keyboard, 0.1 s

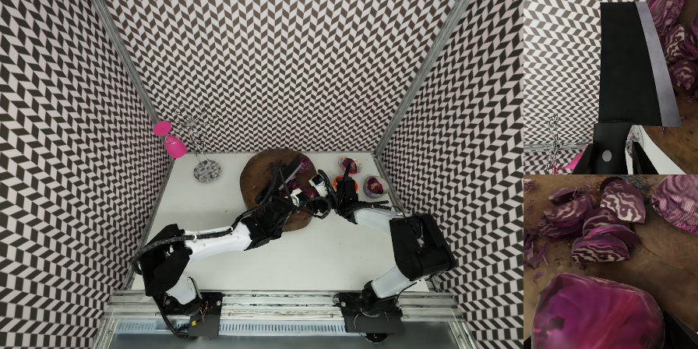R 197 783 499, -56 59 58, 72 0 69, 82. L 23 644 449, 1 21 98, 20 96 -21, 31. Camera 882, -2 78 62, 100 2 0

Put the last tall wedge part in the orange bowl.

R> x6 L> a6 r2 w8 k2 q2 l3 x31
